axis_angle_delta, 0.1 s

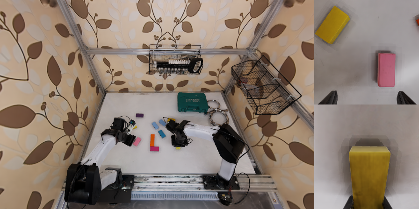R 220 -74 18, -1 0 -100, 0 -100 0, 28. L 249 255 75, 36 -20 -91, -48 -88 0, 72. Camera -127 59 889, 63 1 -77, 1 -100 -1

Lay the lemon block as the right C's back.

right position: 0.1 0.1 -0.2; rotation: 0.36 -0.92 -0.12 0.1; gripper: 0.0
left rotation: -0.61 -0.77 -0.20 0.1; gripper: 7.2
